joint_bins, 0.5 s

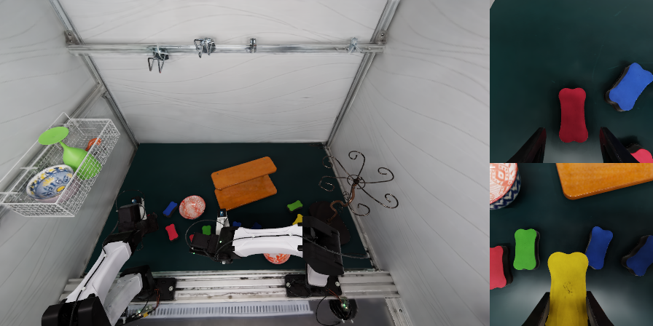R joints 79 100 70 -49 30 70, 150 25 100, 53 8 -84, 10 -99 -3, 30. L joints 9 51 19 -19 -4 -5, 243 356 62, 62 16 -77, 27 -96 1, 53. Camera -131 -45 879, 64 -2 -76, -2 -100 1

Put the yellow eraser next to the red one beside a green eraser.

137 146 120 155 128 140 50 128 128 128 128 128 128 150
